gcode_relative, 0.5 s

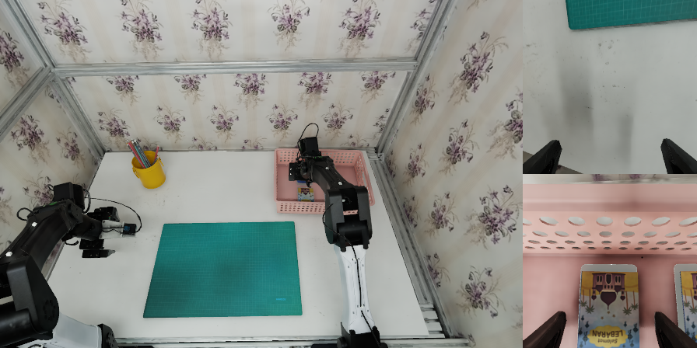R 602 -247 26, 56 -2 -83, -5 -100 -1, 78. L 315 366 91, 31 -13 -94, -95 1 -32, 87. Camera -115 -77 881, 64 0 -76, -1 -100 0

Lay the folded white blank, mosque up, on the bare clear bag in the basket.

T1 G91 G1 X-5.5 Y-2.0 Z86.9 A0.1 B-0.7 C0.0 S79.3
T2 G91 G1 X0.0 Y0.0 Z0.0 A0.0 B0.0 C0.0 S87.2
